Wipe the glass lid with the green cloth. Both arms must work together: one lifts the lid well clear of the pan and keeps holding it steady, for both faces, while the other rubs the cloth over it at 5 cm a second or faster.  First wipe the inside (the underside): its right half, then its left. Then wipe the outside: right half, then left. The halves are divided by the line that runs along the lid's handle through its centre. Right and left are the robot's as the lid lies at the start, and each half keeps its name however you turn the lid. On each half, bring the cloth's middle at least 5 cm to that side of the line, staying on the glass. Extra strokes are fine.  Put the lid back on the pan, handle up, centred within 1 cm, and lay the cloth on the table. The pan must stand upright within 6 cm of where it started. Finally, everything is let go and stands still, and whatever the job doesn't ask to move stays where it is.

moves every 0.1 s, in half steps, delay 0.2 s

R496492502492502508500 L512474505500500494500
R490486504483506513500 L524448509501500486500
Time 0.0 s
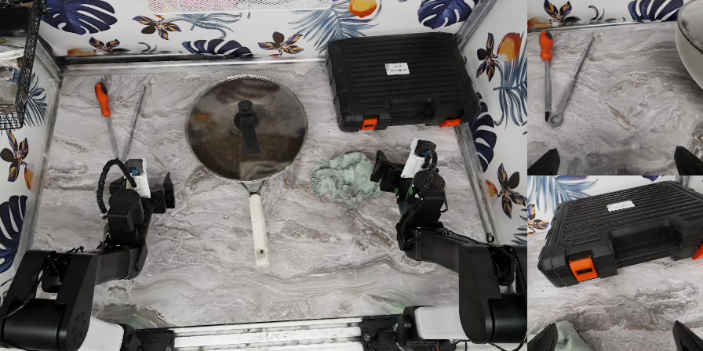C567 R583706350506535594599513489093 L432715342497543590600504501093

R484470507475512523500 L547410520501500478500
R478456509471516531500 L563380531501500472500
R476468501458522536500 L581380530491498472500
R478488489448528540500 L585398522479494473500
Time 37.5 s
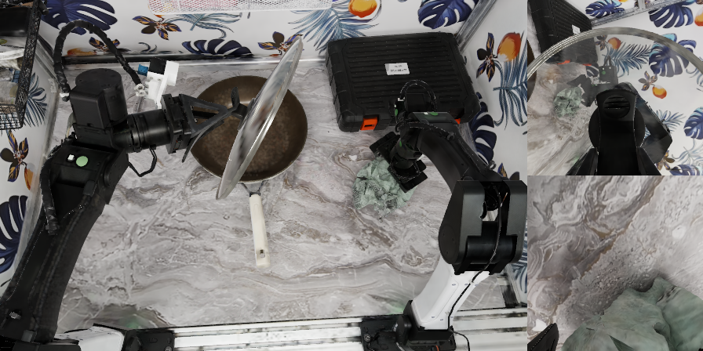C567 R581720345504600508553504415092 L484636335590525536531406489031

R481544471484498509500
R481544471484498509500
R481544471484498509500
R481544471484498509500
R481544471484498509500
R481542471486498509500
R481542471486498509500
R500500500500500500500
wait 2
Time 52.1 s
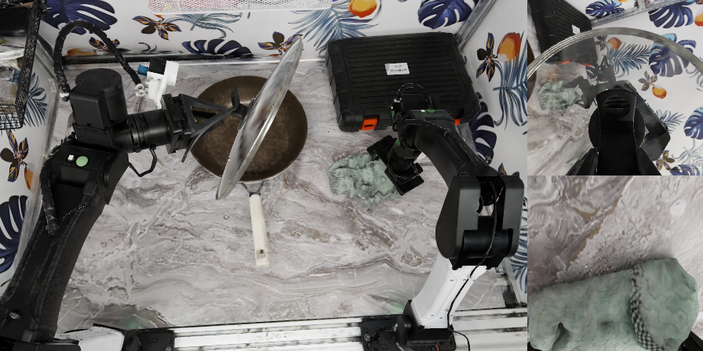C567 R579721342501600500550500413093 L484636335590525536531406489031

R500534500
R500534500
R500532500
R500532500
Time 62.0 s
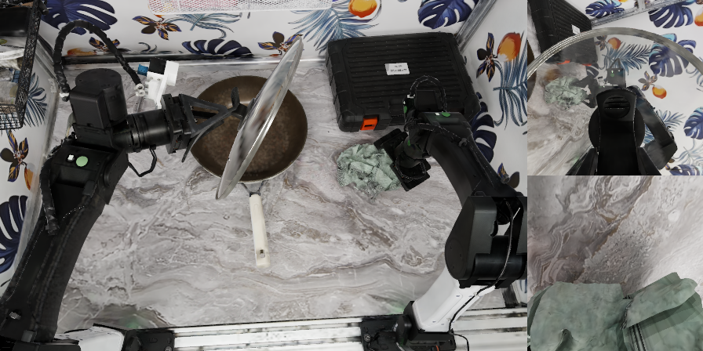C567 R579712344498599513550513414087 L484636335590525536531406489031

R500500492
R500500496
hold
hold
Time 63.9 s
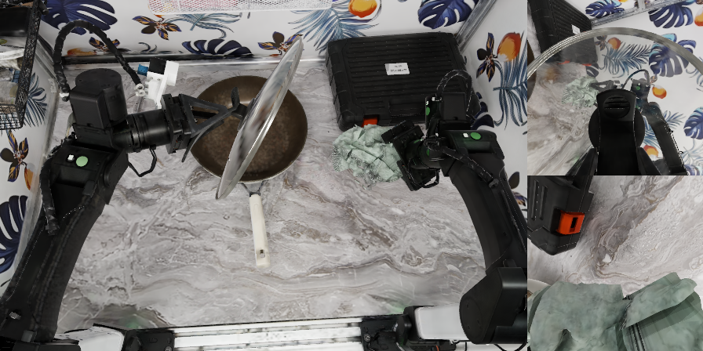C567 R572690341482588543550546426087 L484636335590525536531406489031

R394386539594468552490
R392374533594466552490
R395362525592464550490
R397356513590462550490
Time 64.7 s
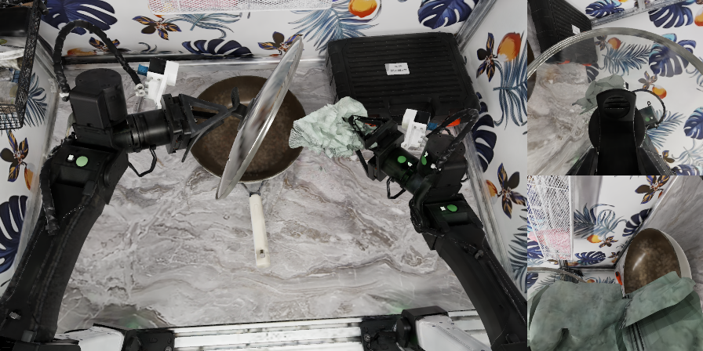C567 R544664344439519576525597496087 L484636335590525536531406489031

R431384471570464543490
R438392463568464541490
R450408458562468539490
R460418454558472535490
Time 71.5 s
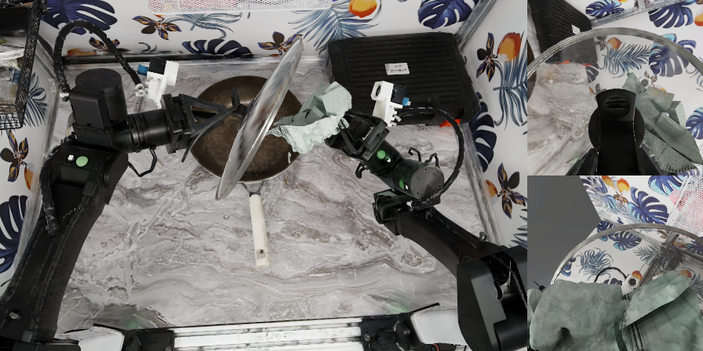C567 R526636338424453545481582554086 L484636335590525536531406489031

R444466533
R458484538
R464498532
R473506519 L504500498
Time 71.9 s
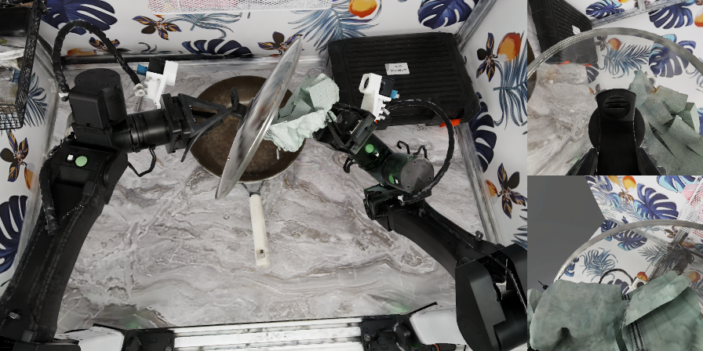C567 R519631340425450544479581555085 L483635336590525536531405489031

R477506511 L504500498
R482504507 L504500498
R484504507 L504500498
R486502507
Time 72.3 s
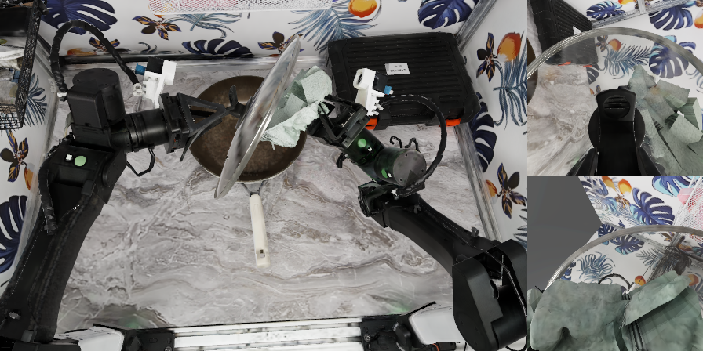C567 R517631342426451546480582554085 L483635336590525537531405489031

R486502507
R488502505
R492504504
R494504502
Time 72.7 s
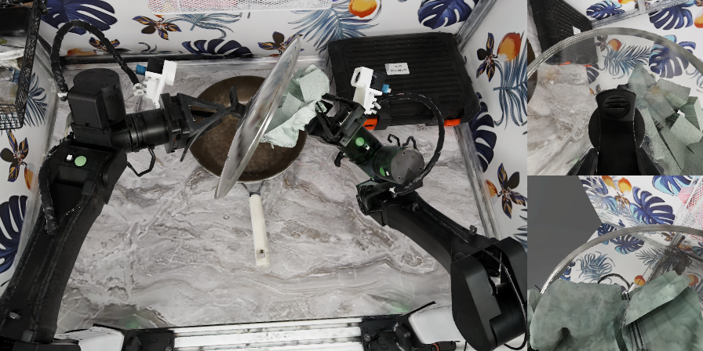C567 R516631343426451546480582554085 L483636336590525537531406489031

R496504502
hold
hold
hold
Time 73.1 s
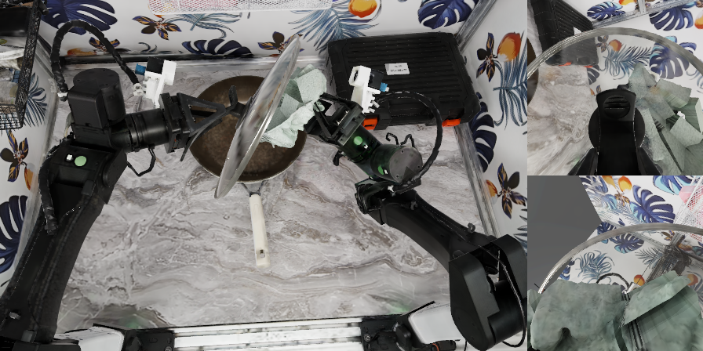C567 R515631343425452545480581555085 L483636336589525537531406489031

hold
hold
hold
hold
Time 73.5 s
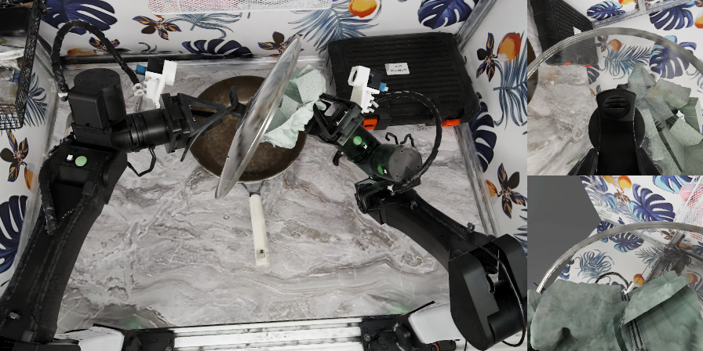C567 R515631343425452545481581555085 L483636336589525537531406489031

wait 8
R492494504
R484490507
R482488509
R486488509
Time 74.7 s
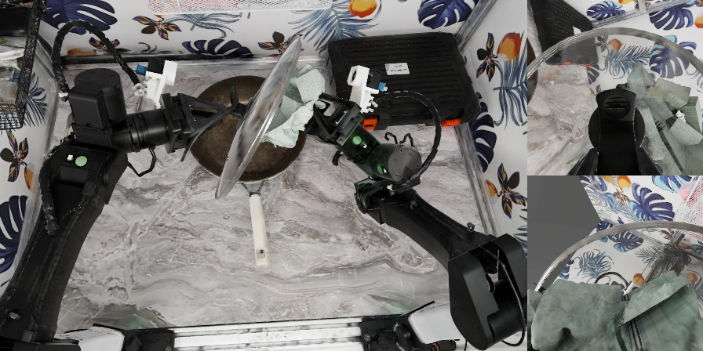C567 R514631343424452545480582554085 L483636336589525537531406489031

R496494508
R500496506
R500496504
R502496504
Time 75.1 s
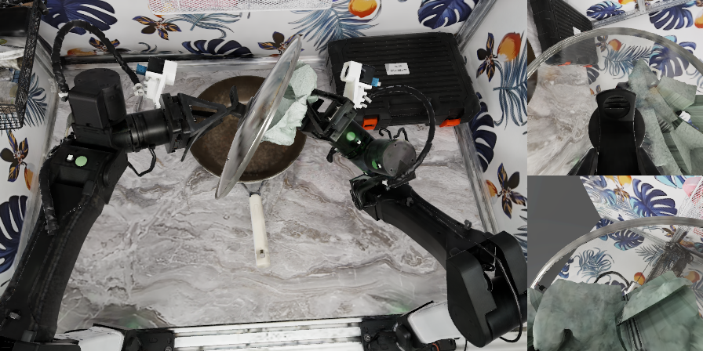C567 R512630344424453544480582554084 L483636336589525537531406489031

R502496504
R502498502
hold
hold
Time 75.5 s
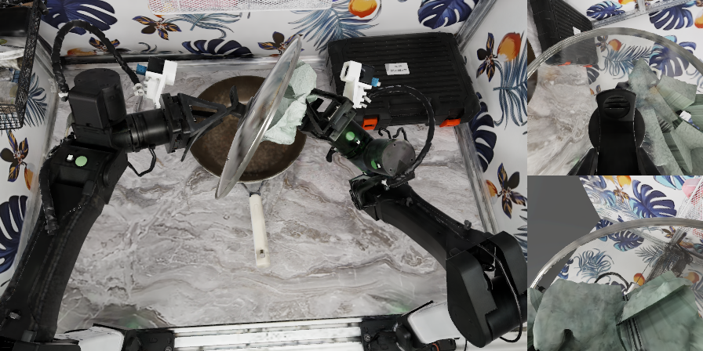C567 R512630344424453544481582554084 L483636336589525537531406489031

hold
hold
hold
hold
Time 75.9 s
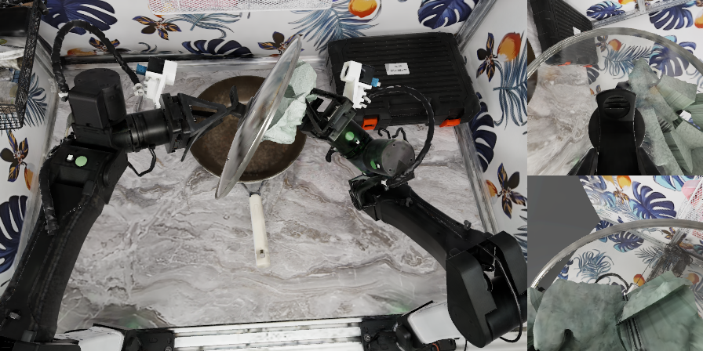C567 R512630344424452545481582554084 L483636336589525537531406489031

hold
R513498529498506502490
R522498555494510504490
R529490563494512506490
R537484558492512508490
R523482519494504506490
R503482484496498506490
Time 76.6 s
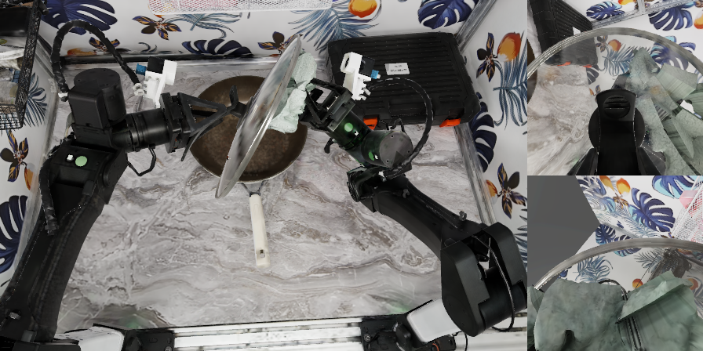C567 R512629349426452547481581555084 L483635336589525537531405489031

R484484453498492504490
R475484431502488502490
R469500433502486498490
R463514444504486494490
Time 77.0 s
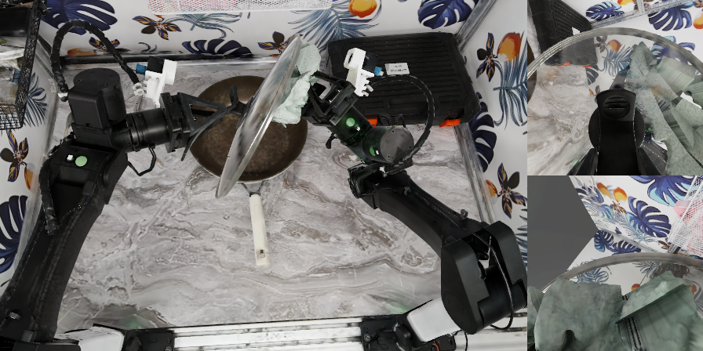C567 R513628350428452550481583553084 L483635336590525537530405489031

R483508481504490494490 L498504502
R500502508502496496490 L498504502
R515502531500498496490 L498504502
R526504553498504498490 L498504502
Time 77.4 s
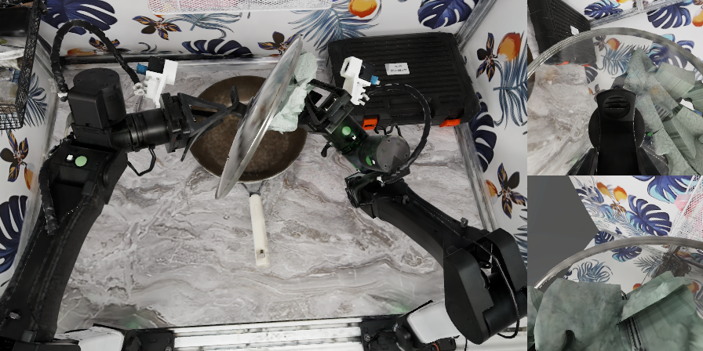C567 R512629348429451551480583552084 L483635336590524536530405488031

R526486535500502500490
R527468513500502506490 L502502494
R511470482500498506490 L504500492
R494474460502494504490 L504500492
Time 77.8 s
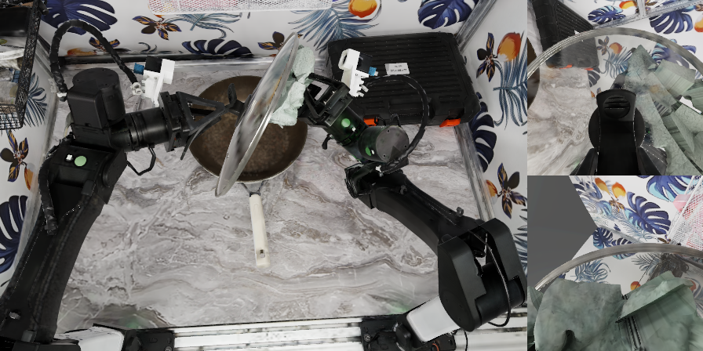C567 R511629351426453548482583553084 L483635337589525539531406489031

R483484441502490502490 L504500492
R473496425502488500490 L504500492
R479524431502486494490 L502502494
R485550443503486488490
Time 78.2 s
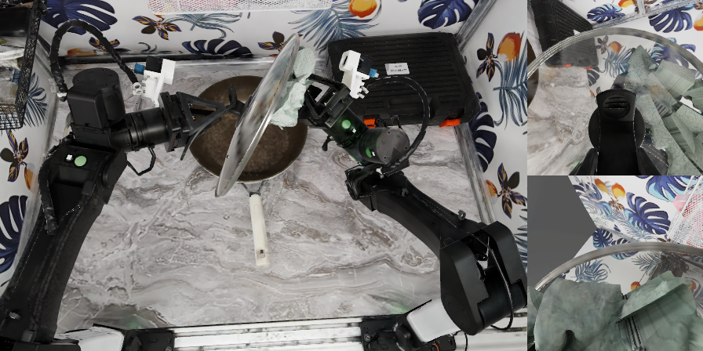C567 R511629350427452549481583552083 L483635336589525538531406489031

R492572460503486484490
R503582476501490482490 L500496506
R510580500501496484490 L494496510
R509584518499500484490 L489496514502492500490
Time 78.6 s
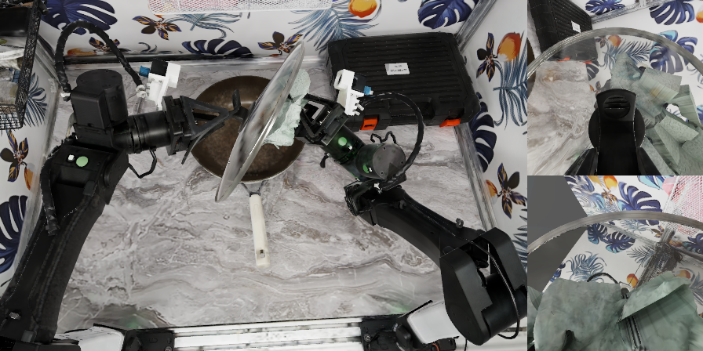C567 R510637344424457549483585549083 L484636334591525534531406489031

R504584534495504484490 L489496514502492500490
R498578540495504484490 L491496512502494500490
R488566543497504484490 L493496512502494500490
R482558551499506486490 L494496510502494500490
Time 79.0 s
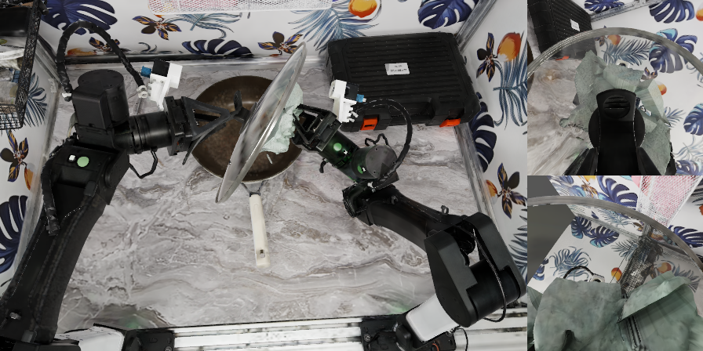C567 R509650348421465551490588546083 L484636334591525534531406489031

R474550535501502486490 L494496510504494500490
R467554517499500486490 L496496506
R465544480499494488490 L502496500
R456524450502488490490 L502496498
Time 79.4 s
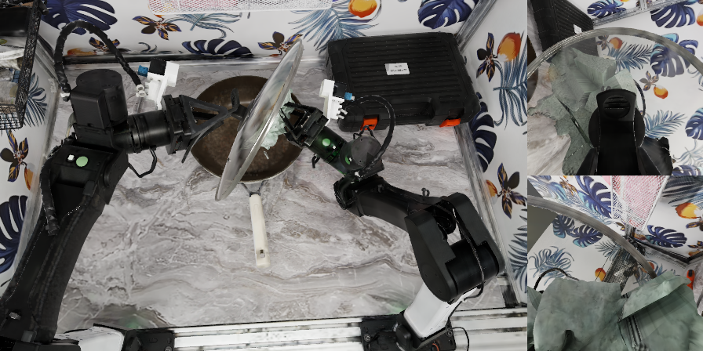C567 R506660355420471553497590544083 L483636335589526536532406489031

R453512428504484492490 L502494496
R458508418504482494490 L504494494
R481482443506488500490 L504494494
R494462464508490504490 L506492494
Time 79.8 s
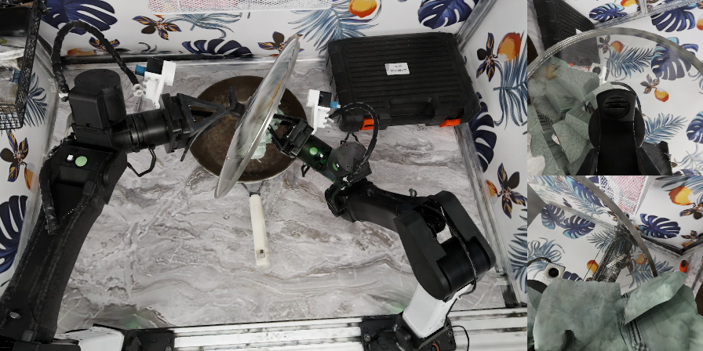C567 R500665351418476552500590543083 L483636336589526538532406490031

R512464503506496504490 L506492494504506498490
R525470529504502504490 L504494492
R534476548502506504490 L504496492
R537486558500508504490 L504500492
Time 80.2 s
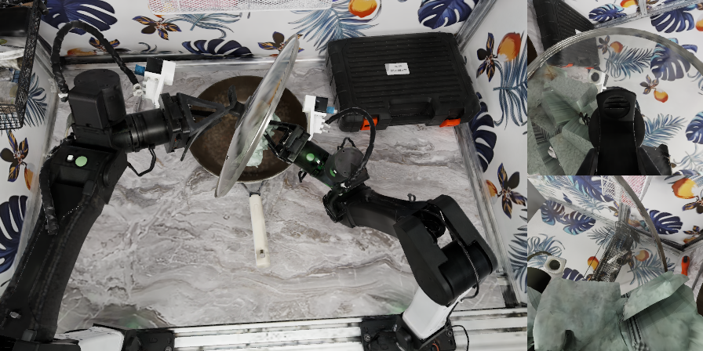C567 R499665349417476551500590543083 L483636337589525539531406489031

R519508531498502500490 L504506490494504500490
R498526498496496496490 L502506490492502500490
R474520459498488496490 L502506492492502502490
R461510434500484496490 L502506492492502500490
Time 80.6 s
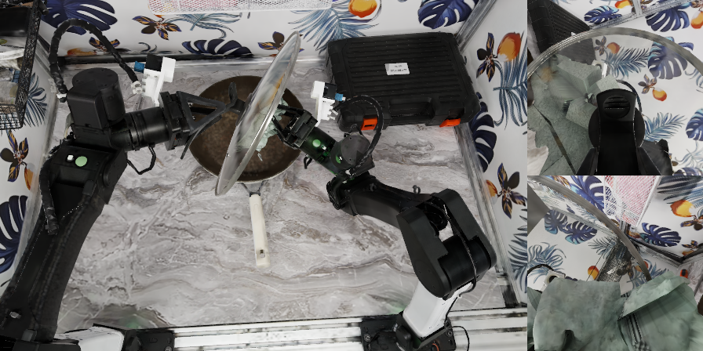C567 R502662356420473554501589545083 L483635337589524538531406486031

R468502418502482498490 L502504494
R478488409506478498490 L504498496
R516478419508480502490 L506490496
R555472436510486504490 L506490498
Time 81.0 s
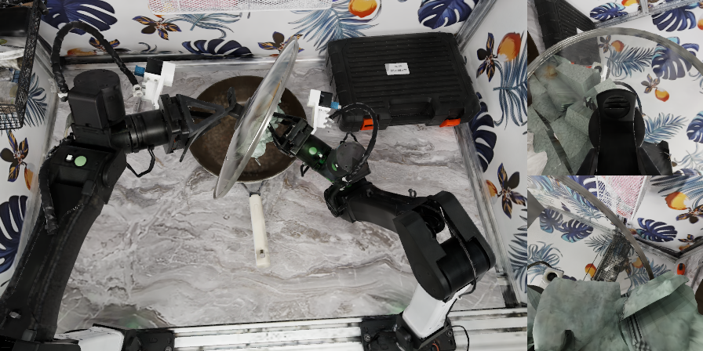C567 R500665352419476554501591542083 L482637336589526538532406490031

R584476454510490506490 L502490502506500500490
R602478469508494508490 L494492510508496502490
R594484468506498506490 L487494517508492502490
R578486460504498504490 L485496519508490504490
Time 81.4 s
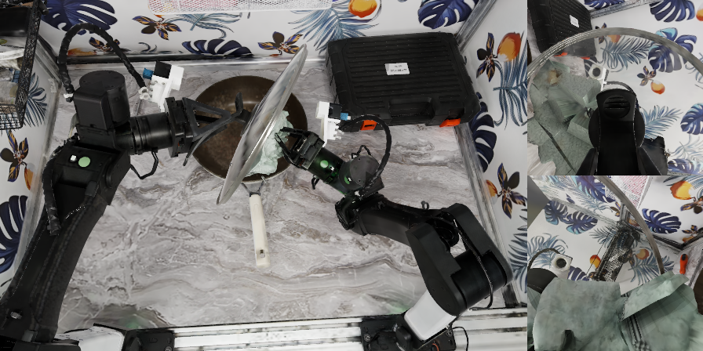C567 R507665345418475551500590543083 L485636333592525532529405491031

R557486447504498500490 L485492521520490509490
R547488444504500498490 L483490523531490515490
R539498444504504496490 L479482527547488524490
R533508445504506494490 L477476529561488531490
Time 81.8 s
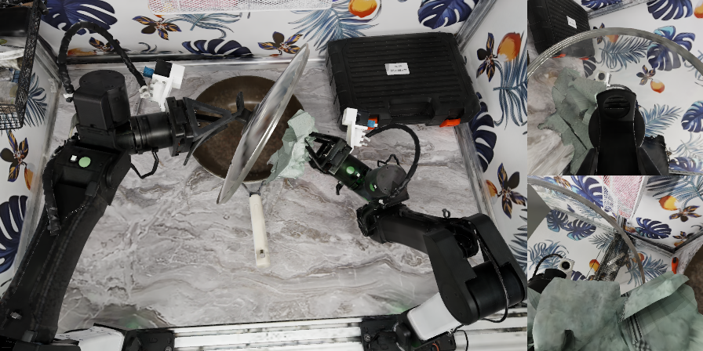C567 R519667342420476554501591542083 L485636334591524532530406487031

R527518445502508492490 L473472531570486541490
R524518447502512490490 L471472531578486548490
R518516447504514492490 L471474531580484556490
R514514449504516492490 L471478531581482560490
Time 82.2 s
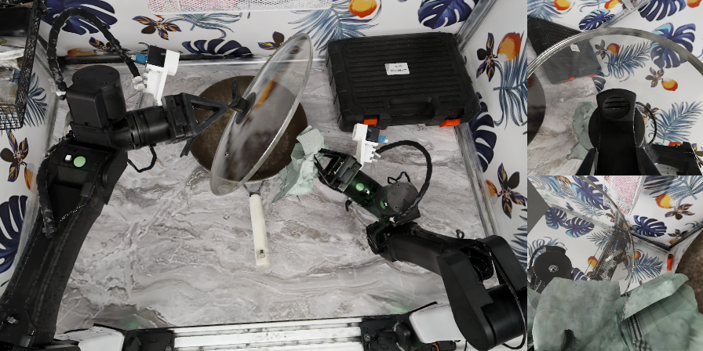C567 R523669334420479557505591541083 L484632336588525541541418461031

R508516452502516494490 L472484535581482566490
R508516458500518496490 L474486535583482570490
R506512466498520498490 L478488535583484576490
R505512470496522500490 L478488537584482580490
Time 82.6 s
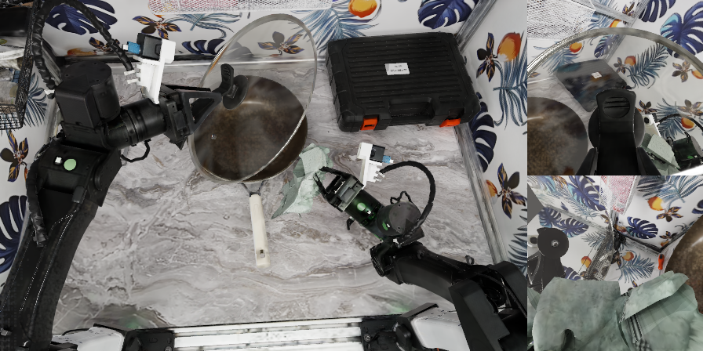C567 R524671327424482562511590541083 L481629340580527554560451437031

R505510478492524502490 L480488537582484582490
R505510484490528504490 L482486537582484584490
R504510494486530505490 L484486535580486586490
R504512498482532505490 L488488534580486586490
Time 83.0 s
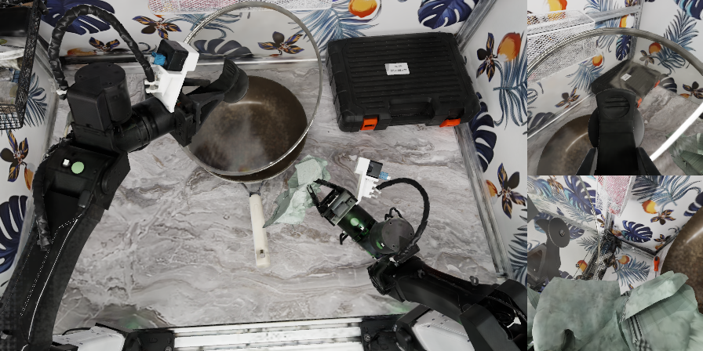C567 R522673322429483568515591538083 L481630343570531565568499427031

R506510506480534507490 L493492530576490588490
R503502512477536511490 L497500530572490587490
R499494518477538515490 L499508526566492585490
R497490522477540517490 L501518524562494583490
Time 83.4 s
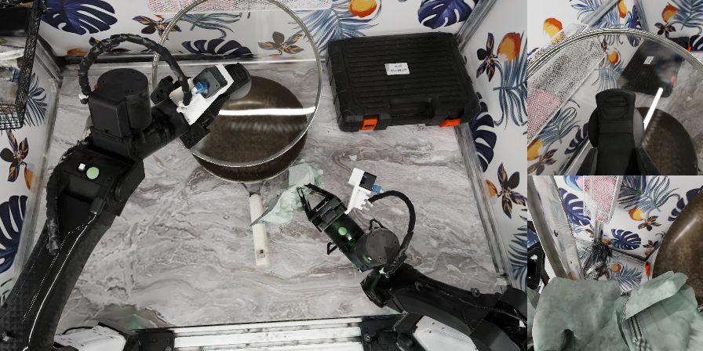C567 R518675320438489578519594528083 L483632344560534572556547432031

R497498522477540517490 L503526522556496581490
R499508524475540515490 L503526520552496578490
R499516524477538511490 L503520516549496572490
R499516524479536511490 L503518514545496568490
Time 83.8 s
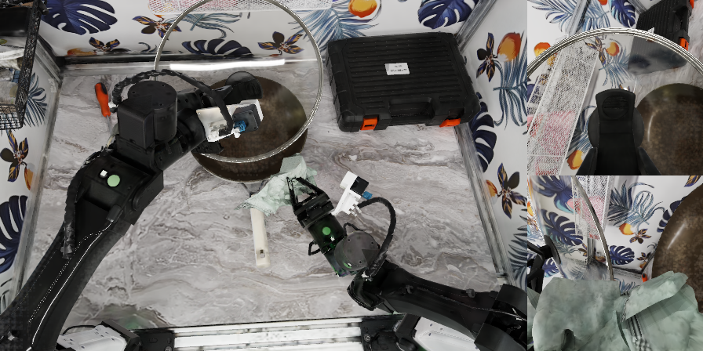C567 R514673322452494587517597516083 L487637343554538576526578443031

R501516522482530509490 L499520516539492558490
R503518518484526505490 L495518516534490550490
R507512512490516506490 L485510523527486533490
R508508506494510504490 L479500529521482521490
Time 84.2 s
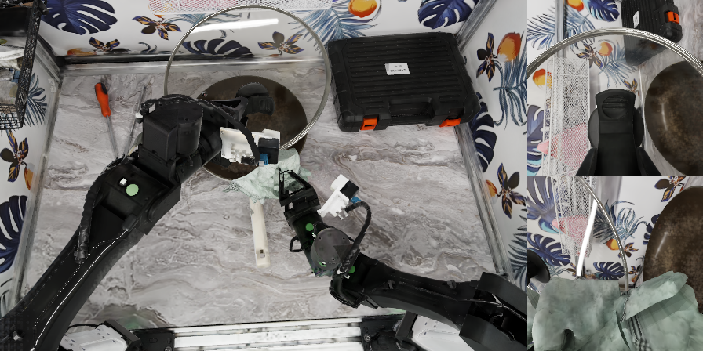C567 R512675325466502594516599504083 L491640340550541576497589455031

R508506502496504504490 L475494531517480513490
R504500500 L475494531516480509490
R502498500498500506490 L479494529516480507490
R500496500500500506490 L479494529514480507490
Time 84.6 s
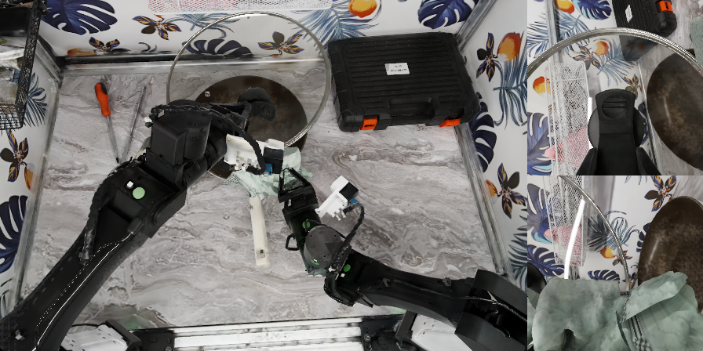C567 R512677326472505596517599500083 L491642340548542577488590459031

R500496500 L481492527514482505490
R500494500 L485490523512484503490
R500494500 L489486522512488501490
R500494500 L495484518512490497490
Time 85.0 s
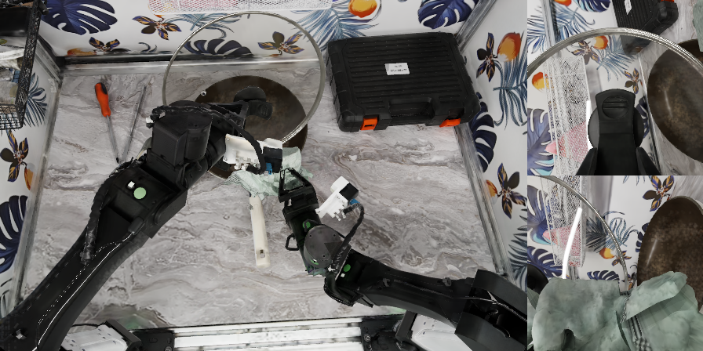C567 R512677326472505596516599499083 L490643341544542579486591460031

R500494500 L499480514510494494490
R500494500 L503478512510496492490
R500496500 L508474510510500492490
R500496500 L510474508510500492490
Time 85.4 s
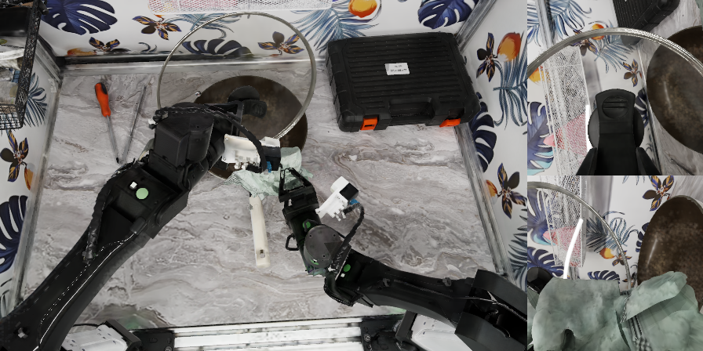C567 R512677326472505596515599499083 L488644342539542582485590460031

L510474508510502492490
L510474508510500492490
L508474510510500492490
L508474510510500492490
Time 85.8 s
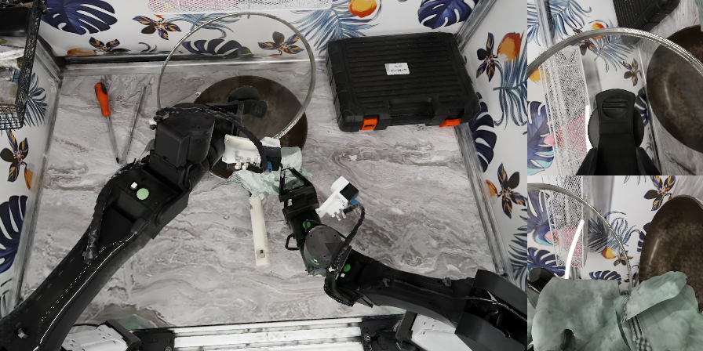C567 R512677326472504596515599500083 L488644342539542582485590460031

L508474510510500492490
L508474510510500492490
L508472510510500492490
L508472510510500492490
L506470508510500490490
L506468508510500490490
L506468508510500490490
L506468508510500490490
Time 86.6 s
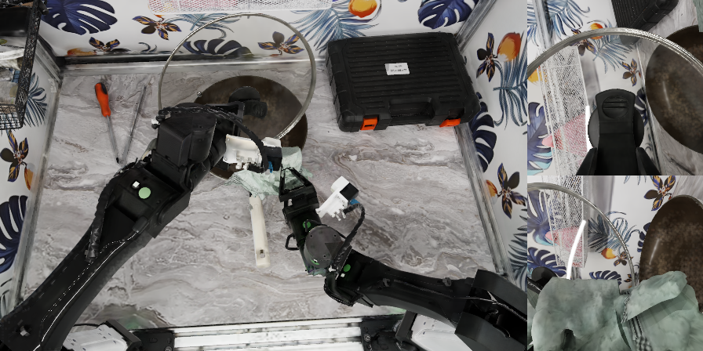C567 R512677326472504596514599500083 L488645342539543582485590460031

L506468508510500490490
L506468508510500490490
L506468508510500490490
L506468508510500492490
L506468508512502493490
L506468508512502493490
L506468508512502493490
L508468506512502493490
L508468506512502493490
L508470506512500493490
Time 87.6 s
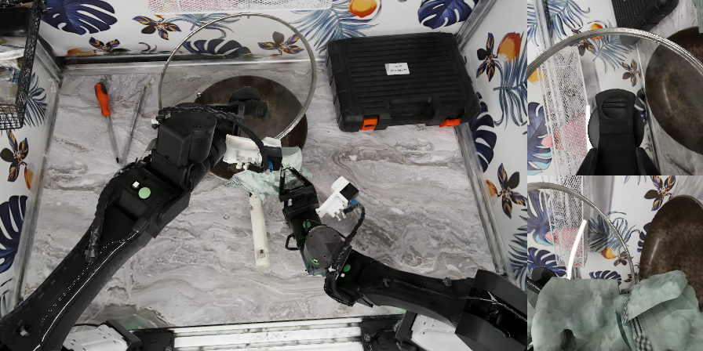C567 R512677326472504596514599500083 L488645342539543581485590459031

L506470508512500493490
L506468508512500493490
L504470508510500492490
L506470508510500492490
L506470508510500492490
L506474506510500492490
L506476506510500494490
L506478508510500494490
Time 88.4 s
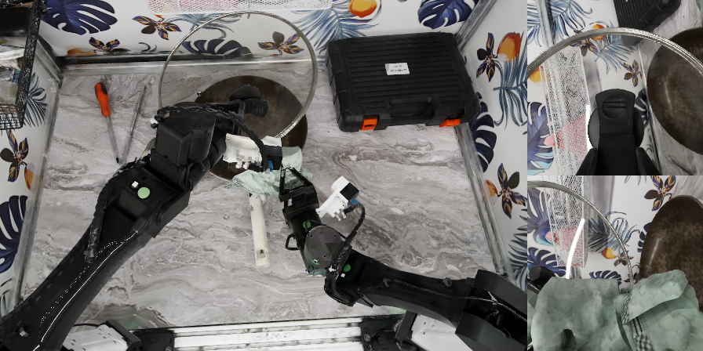C567 R512676326472504596514599500083 L488644342539542582486591460031

L504478508510500494490
L504478508510500494490
L504478508508500492490
L506478506508500492490
L506478506508500492490
L506478506508500492490
L504478508508500492490
L506478508510500494490
L506478506510500494490
L506478506510500494490
L504478508508500492490
L504478508508500492490
L506478506508500492490
L506478506510500494490
L506478506510500494490
L506478508510500494490
L504478508510500492490
L504478508508500492490
L506478508508500492490
L506478506510500494490
L506478506510500494490
L506478506510500494490
L506478508508500492490
L504478508508500492490
L506476508510500492490
L506478506510500494490
L506476506510500494490
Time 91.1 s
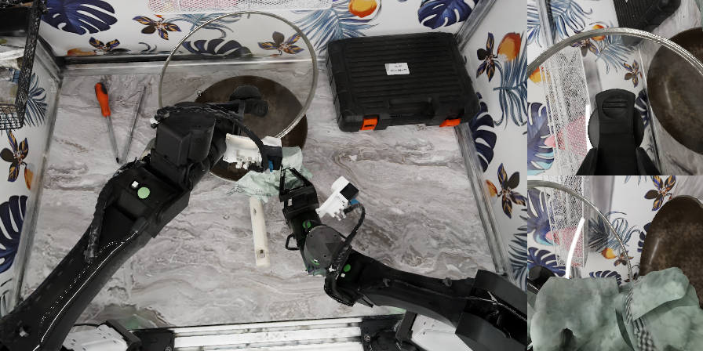C567 R512676326472504596515599500083 L488644342539542582485591460031

L506474508510500492490
L504472508510500492490
L506472508510500492490
L506472508510500492490
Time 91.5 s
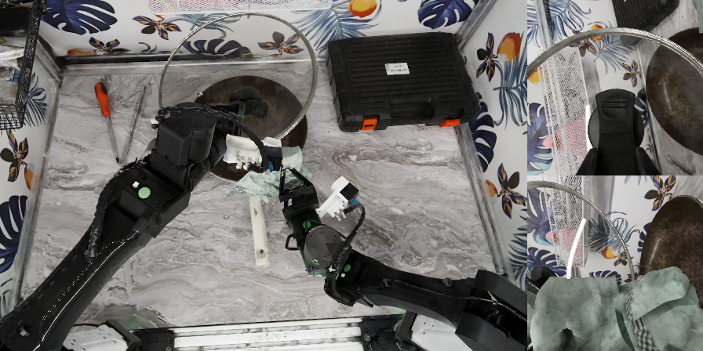C567 R512676326472504596515599500083 L488645342539543581485590460031

L506472506510500492490
L506472508510500492490
L506472508510500492490
L506472508510500492490
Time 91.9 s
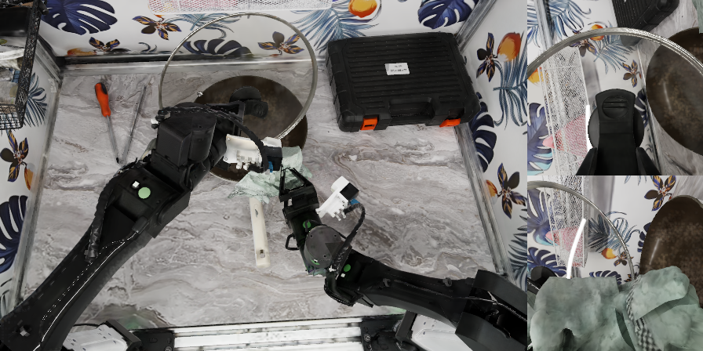C567 R512676326472504596515599500083 L488645342539543581485590460031

L506472508510500492490
L506472508510500492490
L506472508510500492490
L506472506510500492490
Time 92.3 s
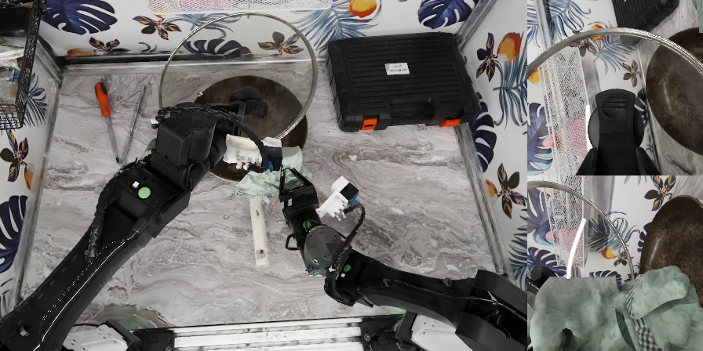C567 R512676326472504596515599500082 L488644342539543581485590460031

L506472508510500492490
L506472508510500492490
L506472508510500492490
L506472506510500492490
L506472508510500492490
L506472508510500492490
L506472508510500492490
L506472506510500492490
L506472508510500492490
L506472508510500492490
L506472508510500492490
L506472508510500492490
L506472506510500492490
L506472508510500492490
L506472508510500492490
L506472508510500492490
L506472508510500492490
L506472506510500492490
L506472506510500492490
L506474508510500492490
L506474508510500492490
L506474508510500492490
L506474508510500492490
L506474508510500492490
L506474508510500492490
L506474506510500492490
L506474508510500492490
L506474508510500494490
L506474508510500494490
L506474508510500494490
L506474508510500494490
L506474508510500494490
L506474508510500494490
R485496515502502492490 L506474508510500494490
R473494531505506482490 L504474508510500494490
R452484550511510468490 L506476508510500494490
R437476563516516457490 L506480508508500494490
R447478560516516459490 L506480508508500494490
R462484552514516465490 L504478508508500494490
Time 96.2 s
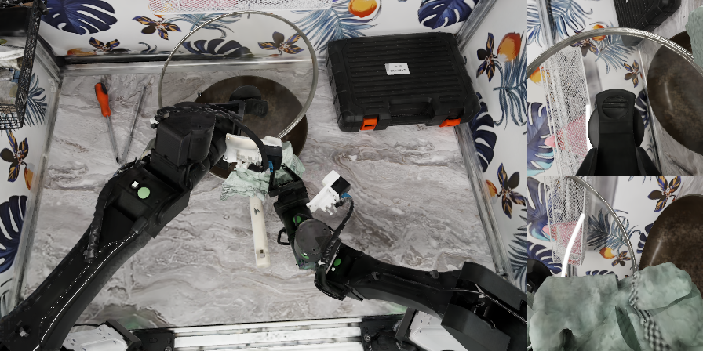C567 R507676330474504596523597502082 L488644342540542582486591460031

R482492537509512476490 L506480508508500494490
R493496528505508488490 L506480508508500494490
R499496520502506494490 L506482506508500494490
R501496516502506498490 L506482508508500494490
